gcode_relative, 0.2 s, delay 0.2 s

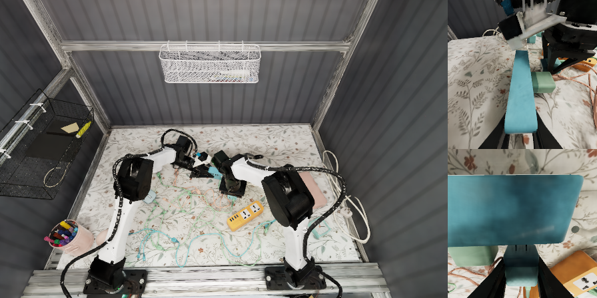R 318 -108 33, 10 -4 -99, -27 -96 1, 41. L 421 -16 37, -24 -90 -37, -96 26 -3, 30. Camera -124 -63 885, 63 -1 -78, -2 -100 0

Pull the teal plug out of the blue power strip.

T1 G91 G1 X3.4 Y2.8 Z6.0 A0.3 B-2.7 C-0.8 S0.0
T2 G91 G1 X-5.1 Y0.1 Z-5.3 A0.2 B2.1 C-0.3 S0.0
